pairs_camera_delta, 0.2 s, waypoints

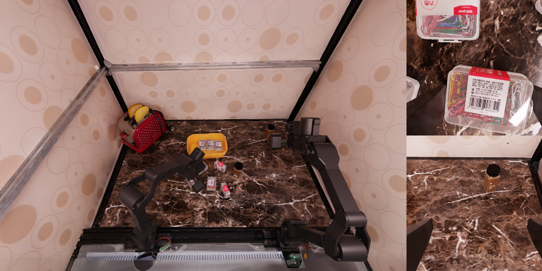R 367 13 758, 2 -16 99, 100 -1 -2, 86. L -59 234 912, 8 48 87, 59 68 -43, 68. Camera 876, -1 -64 -77

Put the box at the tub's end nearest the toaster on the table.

R: position x=+0 y=+0 z=+0 rotation rx=+0.1 ry=+0.0 rz=+0.1 | L: position x=+1 y=+1 z=+2 rotation rx=-0.1 ry=+0.0 rz=+0.0 grip=-12
